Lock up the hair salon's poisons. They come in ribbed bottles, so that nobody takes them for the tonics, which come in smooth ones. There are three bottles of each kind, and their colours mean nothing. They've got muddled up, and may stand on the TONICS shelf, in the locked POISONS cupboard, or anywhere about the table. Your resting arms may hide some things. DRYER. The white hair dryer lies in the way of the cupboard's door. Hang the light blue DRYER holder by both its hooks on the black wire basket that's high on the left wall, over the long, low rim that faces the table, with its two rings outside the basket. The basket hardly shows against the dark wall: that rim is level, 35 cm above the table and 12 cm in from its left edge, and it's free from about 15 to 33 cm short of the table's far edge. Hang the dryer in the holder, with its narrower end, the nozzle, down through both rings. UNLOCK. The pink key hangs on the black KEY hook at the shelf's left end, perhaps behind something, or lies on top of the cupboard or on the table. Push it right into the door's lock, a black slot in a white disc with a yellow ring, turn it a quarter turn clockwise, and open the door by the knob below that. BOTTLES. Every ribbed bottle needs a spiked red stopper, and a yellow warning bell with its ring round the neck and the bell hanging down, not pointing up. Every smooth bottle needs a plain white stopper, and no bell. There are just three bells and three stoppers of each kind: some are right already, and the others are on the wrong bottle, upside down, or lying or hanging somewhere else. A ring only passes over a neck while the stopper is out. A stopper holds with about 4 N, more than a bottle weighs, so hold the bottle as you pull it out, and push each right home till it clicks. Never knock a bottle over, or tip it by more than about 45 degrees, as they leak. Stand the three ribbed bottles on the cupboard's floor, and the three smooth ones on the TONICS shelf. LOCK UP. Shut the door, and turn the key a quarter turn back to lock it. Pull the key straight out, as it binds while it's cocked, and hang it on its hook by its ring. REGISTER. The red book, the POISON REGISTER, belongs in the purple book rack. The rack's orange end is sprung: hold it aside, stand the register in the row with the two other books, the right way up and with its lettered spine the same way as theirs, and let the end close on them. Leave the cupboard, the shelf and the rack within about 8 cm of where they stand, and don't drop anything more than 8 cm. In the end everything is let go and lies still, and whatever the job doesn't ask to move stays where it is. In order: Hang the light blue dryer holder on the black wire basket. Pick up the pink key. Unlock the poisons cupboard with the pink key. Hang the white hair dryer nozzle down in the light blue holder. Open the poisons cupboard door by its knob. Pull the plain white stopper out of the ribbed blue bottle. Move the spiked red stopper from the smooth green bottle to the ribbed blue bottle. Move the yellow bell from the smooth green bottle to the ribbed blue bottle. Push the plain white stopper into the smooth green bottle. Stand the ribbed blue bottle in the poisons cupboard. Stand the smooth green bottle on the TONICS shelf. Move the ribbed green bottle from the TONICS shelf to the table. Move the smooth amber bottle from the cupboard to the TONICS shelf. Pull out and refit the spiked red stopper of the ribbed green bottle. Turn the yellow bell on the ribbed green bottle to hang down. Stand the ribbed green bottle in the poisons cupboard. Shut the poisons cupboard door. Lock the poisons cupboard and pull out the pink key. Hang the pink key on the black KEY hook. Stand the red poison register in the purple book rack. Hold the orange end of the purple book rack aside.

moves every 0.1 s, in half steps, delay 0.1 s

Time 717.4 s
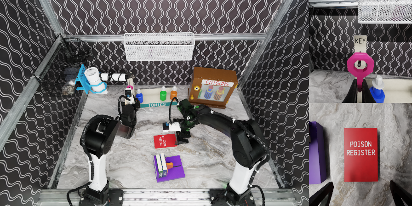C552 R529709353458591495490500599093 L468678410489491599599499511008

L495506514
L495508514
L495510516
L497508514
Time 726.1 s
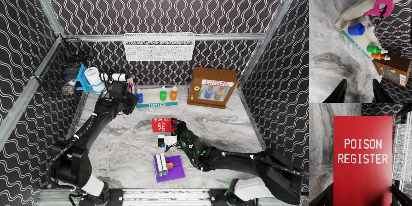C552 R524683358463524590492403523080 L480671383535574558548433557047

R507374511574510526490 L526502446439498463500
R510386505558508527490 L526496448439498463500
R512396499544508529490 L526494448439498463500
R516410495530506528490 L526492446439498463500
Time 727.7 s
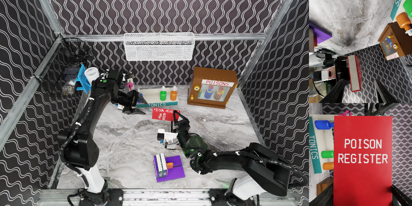C552 R525666360467489594504401489080 L493658364577563504515475596052

R498508500 L510490477464496481500
R498508500 L510488479464496481500
R498508500 L509490481469496484500
R498508500 L505496486473496488500
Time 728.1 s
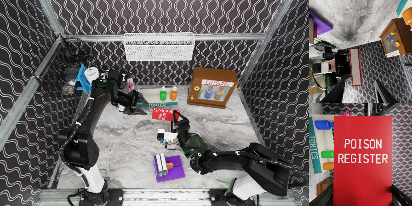C552 R525666360467489594504401489080 L494656362582558500513482598052

R498508500 L503500488475498492500
R498508500 L501502490477498494500
R498508500 L501504490480498496500
R498506500 L499502492482498495500
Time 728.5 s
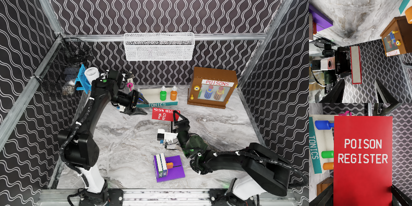C552 R525666360467489594504401490080 L495656362583556499512485598052

R498506502 L499502492484498495500
R500506502 L500498494490500497500
R500504502 L500496496
L502496498
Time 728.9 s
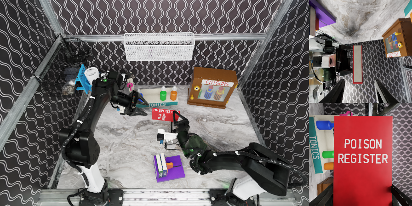C552 R525667360466490594504401490080 L495656361583555496511491599052

hold
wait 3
L514512499
L526520498
L534526495
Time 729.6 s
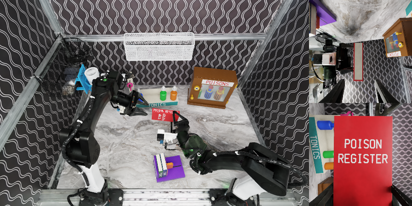C552 R525667360466490594503401490080 L496658361584555495511493599052

L528516496
L524508498
L518502499506498502500
L520506494
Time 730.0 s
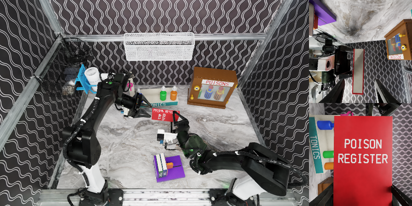C552 R525667360466490594503401490080 L499661361584554493511494599052

L519504492506498502500
L518504495506498502500
L516502495508498501500
L516498497508498503500
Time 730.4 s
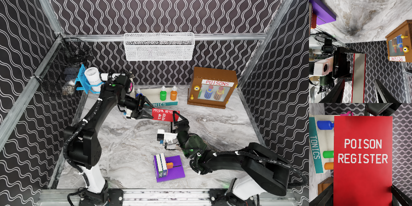C552 R525667360466490594503401490080 L502663361584554493511496599052

L510496495508498503500
L506494496508498503500
L502494496508498503500
L500494494508498503500
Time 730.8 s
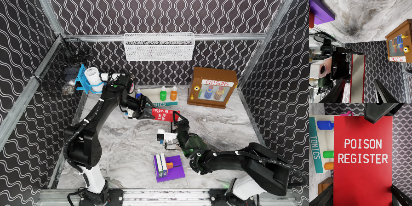C552 R525667360466490594503401490080 L503663361584554493511496599052

L500494494508500503500
L499494492508500503500
L502494494508500501500
L502496496
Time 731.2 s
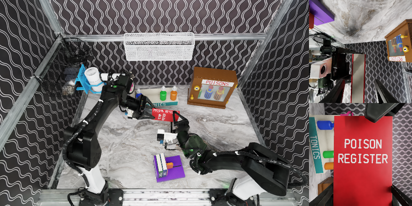C552 R525667360466490594503401490080 L503662360584555495511493599052

hold
L500502504
hold
hold
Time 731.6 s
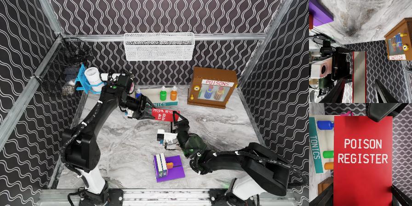C552 R525667360466490594503401490080 L503662360583555496511491599052

hold
L500502500498500500460
L500502500498500500460
L500502500498500500477
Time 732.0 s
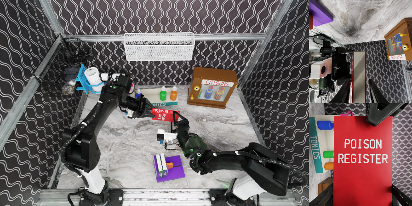C552 R525667360467490594504401491080 L503662360583555496511492599020

L500502500498500500490
L500502500498500500490
L500502500498500500490
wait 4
R500500500500500500514
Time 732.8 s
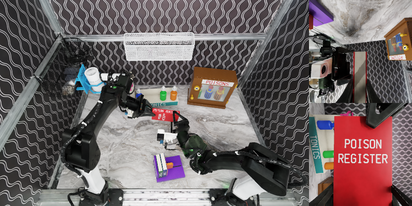C552 R525667360467490594504401490081 L503662360583555496511492599020

R500500500500500500514
R500500498500500500511
hold
R507504481 L502496502
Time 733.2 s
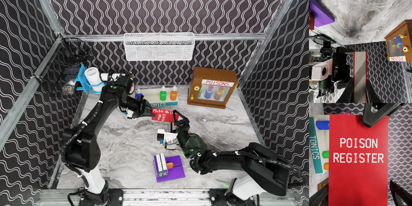C552 R525667360467489594504401490093 L503663360583556495511493599020

R513508463 L502496502
R523512436 L500496502
R530516419498498498500 L500496502
R527514440 L500496504
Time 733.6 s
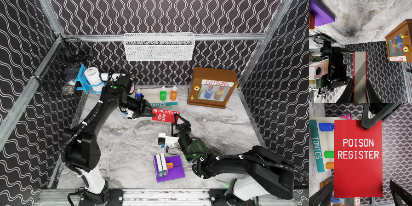C552 R526667351464489593506401490093 L503663360583555495511494599020

R526524452488492501494 L500496504
R525538458478484504494 L500496504
R520558454466474507491 L506502496513508509490
R510570455458466507494 L509510489522516520490
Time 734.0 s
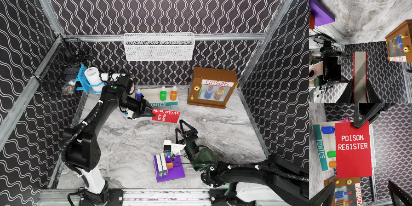C552 R532665344461489591515401495085 L503663360583556495511493599020

R501588458452462504492 L513516483528524530490
R497600458450460500495 L512524479531528536490
R497606460448462498493 L508530477531528540490
R497608460446460500495 L504534478531528542490
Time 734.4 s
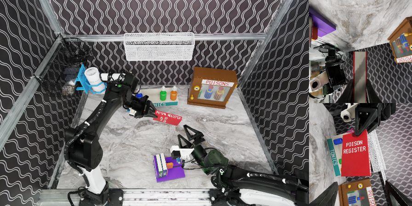C552 R534669339446499584524404514075 L507665358574567494525481595020

R497606460444460500494 L502534478531528542490
R497604458444460502500 L500532480531528542490
R492600454444458504494 L499530482533528541490
R492600450444458504500 L499530486534528543490
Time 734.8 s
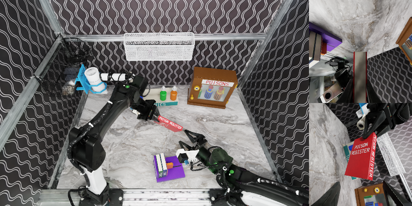C552 R535677335433511574527411537068 L509669354559580495543474586020

R492594448444456506495 L497530488534528543490
R492586446444456506500 L497530488536528543490
R490580447444456508495 L495530490536526543490
R489576443444456508500 L495528490536526543490
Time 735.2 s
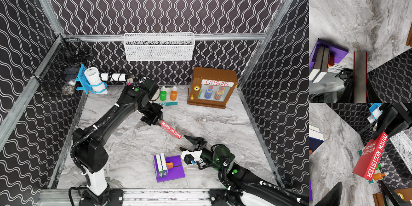C552 R536685332422520559525423559062 L512672350543590501560471574020

R487572441445454510495 L493526493536526543490
R487570441443454511500 L494526494538526543490
R487564441443456511495 L492528495538526545490
R487552441447456514500 L492530497538526545490
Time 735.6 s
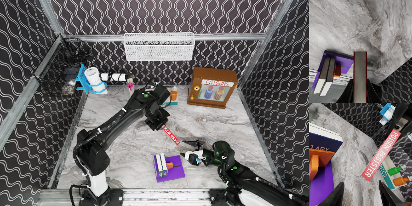C552 R535693328413528540517441579056 L514675347528595510575471559020

R489542443449456516500 L490532497538526547490
R490534445449458516500 L490534499538526547490
R488526445451458518495 L490532503538526547490
R486518447453458518495 L492530505540526545490
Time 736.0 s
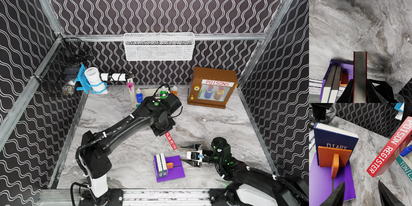C552 R534700323406530518506465593052 L516679343513597521588479543020

R491506461467468515500 L487522511533518535490
R491502465469472515500 L487518513531516534490
R493502466471474512500 L487514515531514532490
R493512468467474511500 L489516513531516532490
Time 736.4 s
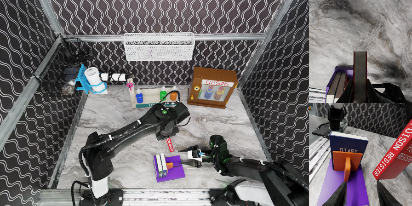C552 R532702320403525502496479598050 L517681342503595531594486532020

R495512468467474509495 L491518507531516534490
R497510468465476509495 L491516509531516534490
R497510468465476509500 L491514509531516534490
R499510468468480507500 L487510513528512528490
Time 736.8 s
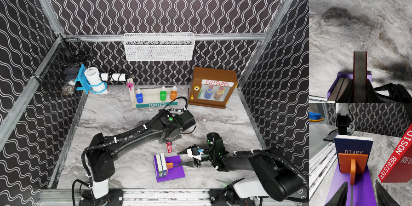C552 R531703318403521489487492599045 L519684340496591541598495521020

R502508472476484504500 L483506515524508522490
R504504476482488503500 L481502518519504517490
R504504480484490503500 L481498520515502515490
R506508479484492501500 L483498515513502513490
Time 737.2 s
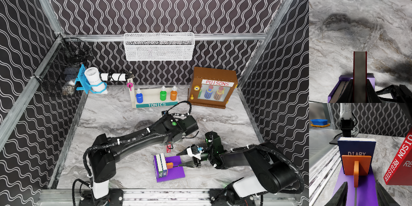C552 R530703317403519485484495599045 L519685340494590544598497519020

R506510479486494499500 L483498513513500513490
R505508484488496499500 L485500511511500511490
R503508488492496499500 L489500509509500509490
R503506492 L493500507506500506490
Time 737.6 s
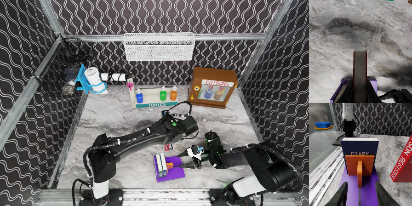C552 R531703316403518482481500598045 L517685341490587548598501518020

R502506494 L496500504
hold
hold
hold
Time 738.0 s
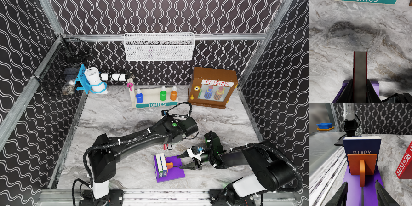C552 R531704315403518481481502598045 L516685342489586549598502518020

hold
R482508497
R467512495
R459516495
R468506505504506500500
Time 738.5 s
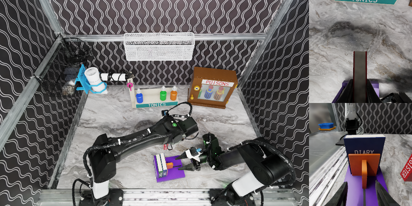C552 R528707312404518477477504597045 L517685342489586549598502518020

R471498514508510501500
R475498514508510501500
R475504510504508502500
R477504510504508500500
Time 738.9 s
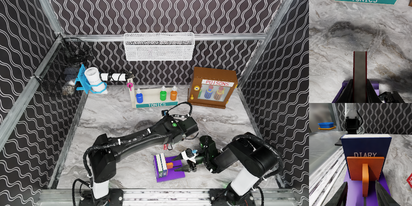C552 R524707312404517478478502597045 L517685342489586549598502518020

R479502510504508500500
R479498510506508502500
R479502510504508502500
R481502510502508500500
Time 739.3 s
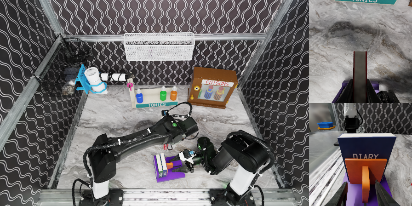C552 R522709312404517478478502598045 L517685342489586549598502518020

R487498511504508500500
R491494515504508502500
R493494515504508502500
R493494513504506502500
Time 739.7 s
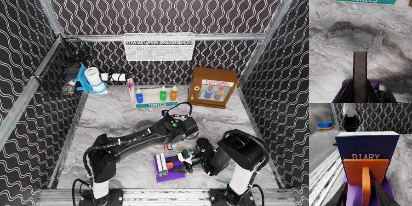C552 R521709312404517478478502598045 L517685342489586549598502518020

R493496513504506500500
R495498508
R496498506
R498496504
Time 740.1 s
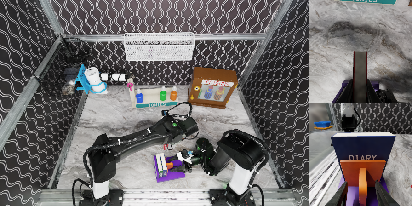C552 R520709313403518481481501598045 L517685342489586549598502518020

R498496502
R498496500
R498496500
R500496500
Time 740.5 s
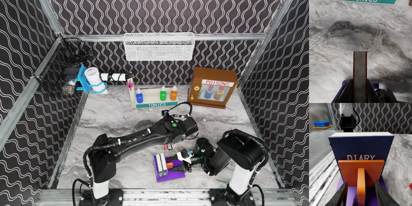C552 R520709313403518481481501598045 L517685342489586549598502518020

R500496500
hold
hold
hold
R500500498498500500460
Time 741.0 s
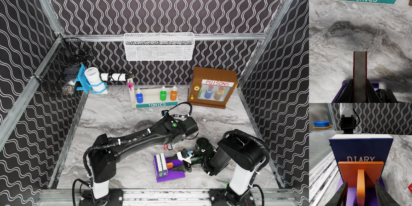C552 R520708313403518482481500598045 L517685342489586549598502518020

R500500500498500500460
R500500498498500500478
R500500502500502500491
R500500502500502500491
